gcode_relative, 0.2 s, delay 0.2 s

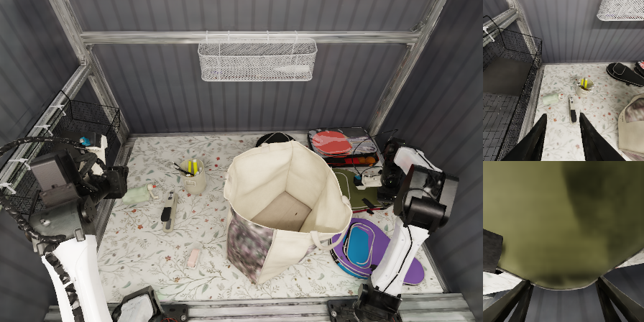R 376 -503 36, -5 -26 -97, 94 -35 4, 86. L 264 357 359, 86 0 -52, 0 -100 0, 45. Camera -137 53 865, 64 -2 -77, -2 -100 0

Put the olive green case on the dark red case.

T1 G91 G1 X0.0 Y0.0 Z0.0 A0.0 B0.0 C0.0 S94.2
T2 G91 G1 X0.0 Y0.0 Z0.0 A0.0 B0.0 C0.0 S45.4
